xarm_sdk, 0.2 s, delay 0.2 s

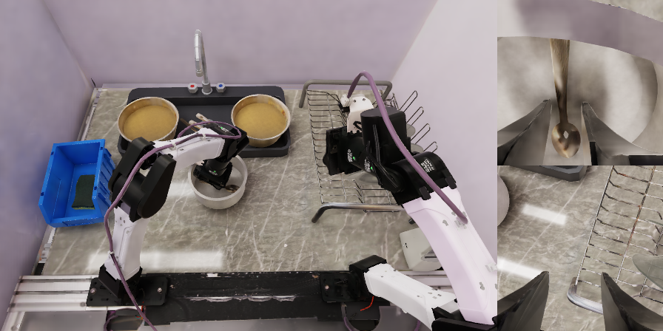R 257 -218 278, 73 21 -65, 27 -96 -1, 50. L 320 81 19, 11 32 -94, 95 -31 0, 30. Camera -121 9 860, 51 -3 -86, -2 -100 2
right.set_servo_cartesian([257.1, -217.6, 278.0, -179.2, -49.7, 15.3])
right.set_gripper_position(508)
left.set_servo_cartesian([319.8, 80.8, 19.4, 179.8, -19.9, 72.2])
left.set_gripper_position(302)

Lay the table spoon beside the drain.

right.set_servo_cartesian([257.0, -217.5, 277.9, -179.2, -49.7, 15.3])
right.set_gripper_position(515)
left.set_servo_cartesian([319.6, 82.6, 19.9, 179.9, -19.9, 72.6])
left.set_gripper_position(0)
